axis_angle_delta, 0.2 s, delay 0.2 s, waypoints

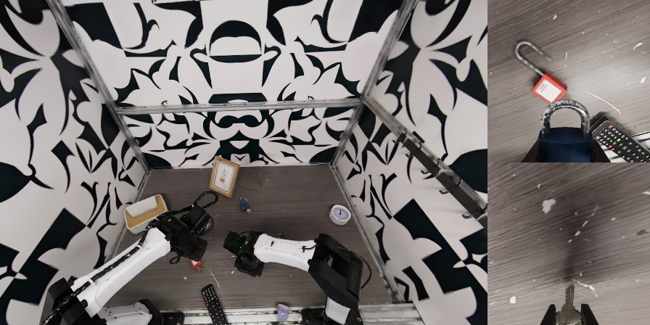R 165 -26 36, 1 6 -100, -35 -94 -6, 21. L 197 167 138, 9 -4 -100, -34 -94 0, 37. Camera -62 -17 877, 70 0 -72, -2 -100 -2

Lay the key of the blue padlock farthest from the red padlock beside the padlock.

right position: 0.3 -1.3 -1.4; rotation: -0.98 0.22 0.01 3.8; gripper: 1.4
left position: -0.2 0.2 -0.1; rotation: 0.72 0.64 0.26 0.5; gripper: 0.0
